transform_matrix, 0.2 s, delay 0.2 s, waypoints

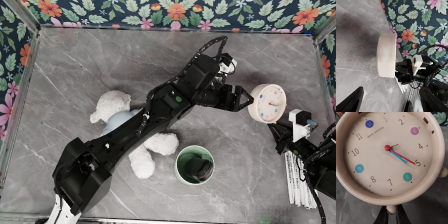R 354 -333 60, 75 52 -41, 49 -85 -18, 12. L 397 -192 168, 10 -89 -44, -40 -45 80, 84. Camera 156 0 762, 31 2 -95, 4 -100 -1
right matrix: 0.445 0.490 0.750 0.354 0.064 -0.852 0.519 -0.333 0.893 -0.183 -0.410 0.060; gripper: 0.012
left matrix: 0.909 -0.403 0.104 0.397 -0.095 -0.445 -0.890 -0.192 0.405 0.800 -0.443 0.168; gripper: 0.084

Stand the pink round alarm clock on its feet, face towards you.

right matrix: 0.385 0.528 0.757 0.353 0.071 -0.835 0.546 -0.328 0.920 -0.156 -0.359 0.078; gripper: 0.000
left matrix: 0.902 -0.422 0.094 0.396 -0.112 -0.437 -0.892 -0.196 0.418 0.794 -0.442 0.161
